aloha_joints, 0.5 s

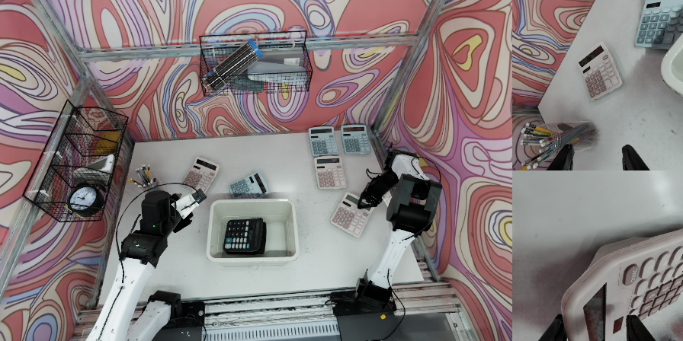R joints -23 122 90 -72 -19 107, 338 -389 45, -9 37 -92, -73 61 31, 41. L joints -13 50 49 -34 -3 51, 289 245 236, 79 -14 -60, -57 -53 -63, 35. Camera -128 24 997, 56 -2 -83, -6 -100 -2
[-0.224, 0.878, 0.851, -0.599, -0.044, 0.887, 0.37, -0.402, 2.127, 1.577, -1.263, -0.326, 1.862, 0.42]

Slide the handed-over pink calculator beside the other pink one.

[-0.224, 0.878, 0.851, -0.599, -0.044, 0.887, 0.38, -0.401, 2.115, 1.721, -1.363, -0.260, 1.789, 0.44]
